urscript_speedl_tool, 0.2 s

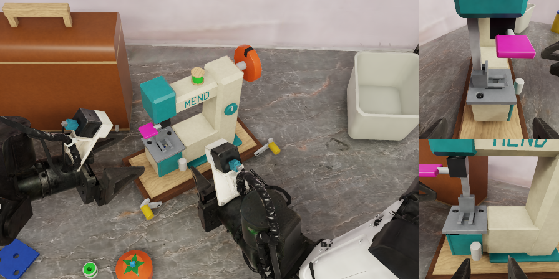R 15 567 354, -49 17 85, 86 -2 50, 33. L -120 568 381, 81 26 52, 54 0 -84, 75. Camera 681, 3 81 59, 100 -4 0

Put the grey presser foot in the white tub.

speedl(in_tool([0.002, -0.070, 0.055, 0.12, 0.01, -0.01]), a=5) # right
rq_move(161) # right
speedl(in_tool([0.000, 0.000, 0.000, 0.00, 0.00, 0.00]), a=5) # left
rq_move(45) # left
